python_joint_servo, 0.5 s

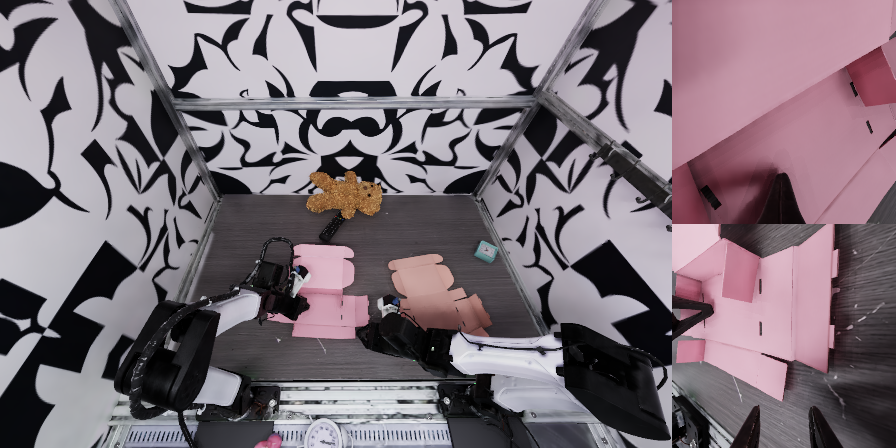R joints 64 78 24 6 4 72, 155 -23 42, 36 57 -74, -5 -78 -62, 35. L joints -15 87 31 -11 31 8, 246 152 16, 18 -58 -80, -52 -74 42, 0. Camera -48 65 802, 62 -1 -78, -1 -100 0
right.servo_j([1.109, 1.353, 0.420, 0.107, 0.077, 1.257])
right.gripper.move(0.035)
left.servo_j([-0.256, 1.517, 0.549, -0.197, 0.539, 0.142])
left.gripper.move(0.000)

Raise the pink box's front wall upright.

right.servo_j([1.092, 1.373, 0.358, 0.255, -0.001, 1.267])
right.gripper.move(0.036)
left.servo_j([-0.257, 1.534, 0.545, -0.192, 0.495, 0.138])
